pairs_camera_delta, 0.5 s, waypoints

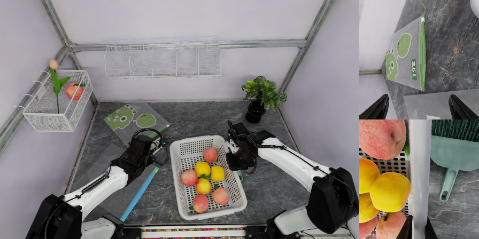R 229 207 827, -12 57 81, 98 -5 19, 16. L -156 125 860, -4 -20 98, 48 86 19, 76. Camera 875, -1 -64 -77

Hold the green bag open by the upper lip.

R: position x=-6 y=-31 z=-39 rotation rx=-0.4 ry=+0.5 rz=-0.4 grip=+69 | L: position x=+15 y=-18 z=+102 rotation rx=-4.5 ry=-7.9 rz=-2.1 grip=-46
